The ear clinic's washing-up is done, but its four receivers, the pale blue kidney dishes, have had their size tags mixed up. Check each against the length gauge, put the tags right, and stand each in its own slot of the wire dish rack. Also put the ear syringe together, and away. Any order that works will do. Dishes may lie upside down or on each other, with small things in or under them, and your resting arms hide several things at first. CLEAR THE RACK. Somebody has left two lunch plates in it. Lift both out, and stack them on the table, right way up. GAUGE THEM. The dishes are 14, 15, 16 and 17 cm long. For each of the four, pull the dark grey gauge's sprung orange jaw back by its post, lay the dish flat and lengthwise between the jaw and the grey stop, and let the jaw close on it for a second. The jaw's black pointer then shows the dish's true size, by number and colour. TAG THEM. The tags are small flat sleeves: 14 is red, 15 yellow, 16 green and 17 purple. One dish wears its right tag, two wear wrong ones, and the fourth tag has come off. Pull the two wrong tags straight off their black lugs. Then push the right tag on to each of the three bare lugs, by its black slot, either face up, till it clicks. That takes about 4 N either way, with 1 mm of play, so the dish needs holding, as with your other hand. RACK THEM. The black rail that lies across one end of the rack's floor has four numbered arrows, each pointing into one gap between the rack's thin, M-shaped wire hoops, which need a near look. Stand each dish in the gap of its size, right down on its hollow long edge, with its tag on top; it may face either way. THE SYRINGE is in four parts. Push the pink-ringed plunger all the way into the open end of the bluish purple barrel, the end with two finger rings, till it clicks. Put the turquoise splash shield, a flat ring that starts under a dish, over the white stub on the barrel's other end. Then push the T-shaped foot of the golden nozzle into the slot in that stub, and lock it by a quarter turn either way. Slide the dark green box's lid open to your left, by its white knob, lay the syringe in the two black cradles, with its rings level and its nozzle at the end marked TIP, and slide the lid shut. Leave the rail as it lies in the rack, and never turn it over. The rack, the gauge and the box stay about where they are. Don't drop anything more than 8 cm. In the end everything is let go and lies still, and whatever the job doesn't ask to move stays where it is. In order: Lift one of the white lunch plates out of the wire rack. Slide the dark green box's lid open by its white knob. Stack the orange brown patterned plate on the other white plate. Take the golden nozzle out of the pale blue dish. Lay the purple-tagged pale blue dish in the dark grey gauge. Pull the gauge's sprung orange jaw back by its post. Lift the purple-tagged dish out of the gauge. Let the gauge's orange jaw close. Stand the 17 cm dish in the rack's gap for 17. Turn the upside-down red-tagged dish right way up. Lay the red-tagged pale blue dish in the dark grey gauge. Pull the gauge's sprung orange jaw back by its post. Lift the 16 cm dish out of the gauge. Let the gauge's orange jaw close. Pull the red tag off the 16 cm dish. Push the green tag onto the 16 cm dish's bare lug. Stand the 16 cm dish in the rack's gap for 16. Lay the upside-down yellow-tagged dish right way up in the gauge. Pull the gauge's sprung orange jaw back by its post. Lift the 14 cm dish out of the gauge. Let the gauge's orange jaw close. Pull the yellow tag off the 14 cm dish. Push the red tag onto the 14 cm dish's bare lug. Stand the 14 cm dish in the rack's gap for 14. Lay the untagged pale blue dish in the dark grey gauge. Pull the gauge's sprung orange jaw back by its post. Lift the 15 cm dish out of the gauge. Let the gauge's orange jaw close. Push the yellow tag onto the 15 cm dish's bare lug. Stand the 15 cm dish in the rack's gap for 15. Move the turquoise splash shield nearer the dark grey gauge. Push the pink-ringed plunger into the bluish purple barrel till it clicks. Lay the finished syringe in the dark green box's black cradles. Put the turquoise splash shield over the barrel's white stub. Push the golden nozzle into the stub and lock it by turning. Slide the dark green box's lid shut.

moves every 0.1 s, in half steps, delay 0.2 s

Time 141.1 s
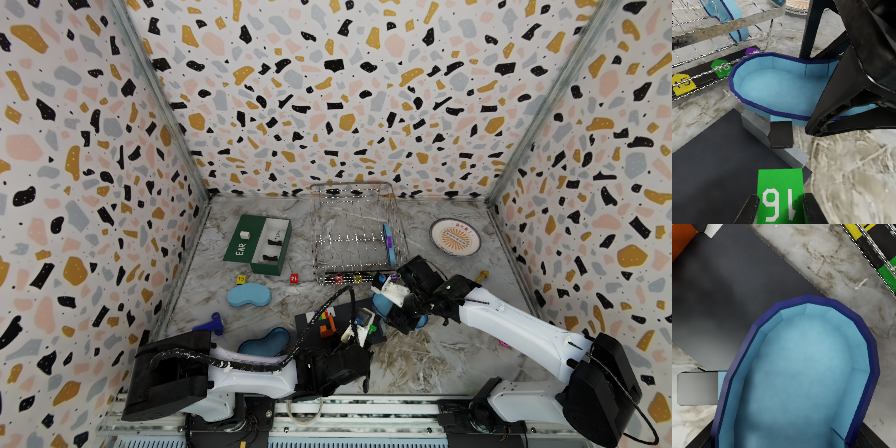C550 R541696337466592522551498586068 L522691319556548567580489441024

L497506500
L498506499
L497504500
R496498495 L497504500
R493496489498502499490
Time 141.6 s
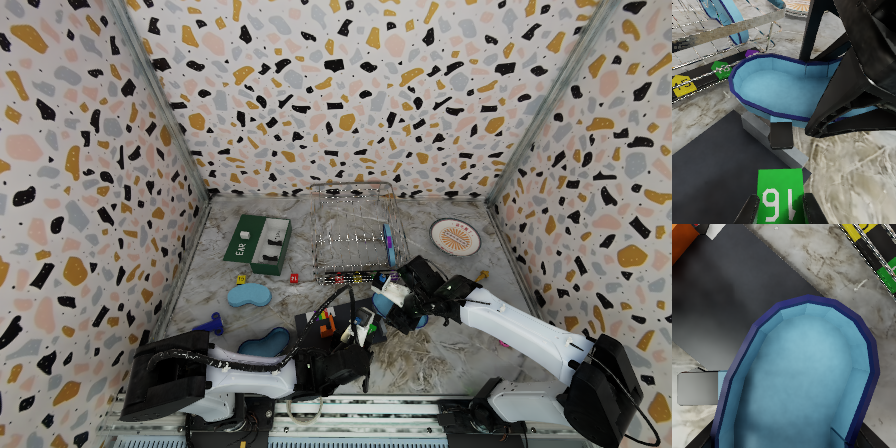C550 R541695337466591522551498586068 L522691319557547567580489441024

R490498487
R493498487
R499498494
R504498498500506497490
